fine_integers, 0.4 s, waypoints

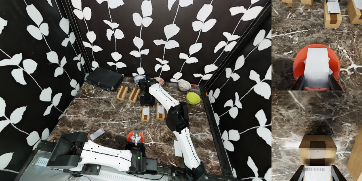R 401 -49 63, -1 -1 -100, -2 -100 1, 40. L 133 13 96, 75 1 -66, 0 -100 -1, 40. Camera -61 19 797, 64 2 -77, 7 -100 3
40058,-4948,6349,31288,-331,-184,4019,13263,1323,9649,-28500,102,-12959,4010

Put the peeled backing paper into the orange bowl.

40046,-4920,4998,31282,-250,-235,5276,13213,1481,6388,-28452,137,-12939,2740
